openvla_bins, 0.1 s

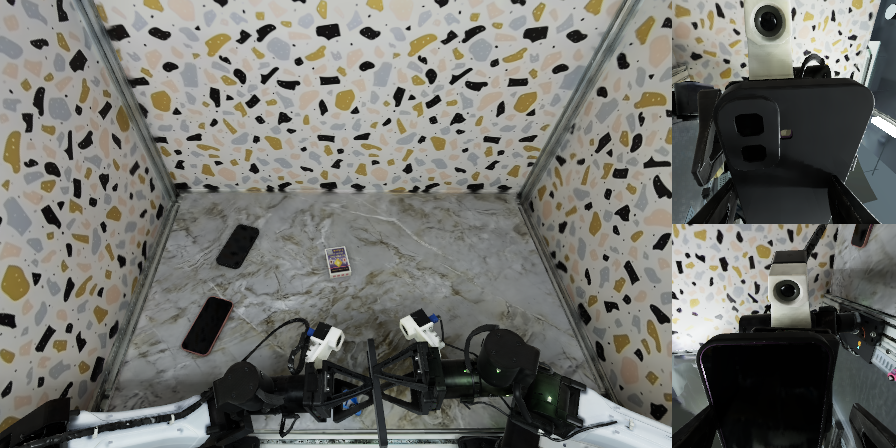R 74 249 591, -99 7 8, 11 66 74, 93. L 48 261 584, 98 -12 -17, -20 -64 -74, 60. Camera 889, 1 -65 -76

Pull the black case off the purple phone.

128 128 128 128 128 128 255 128 128 128 128 128 128 164
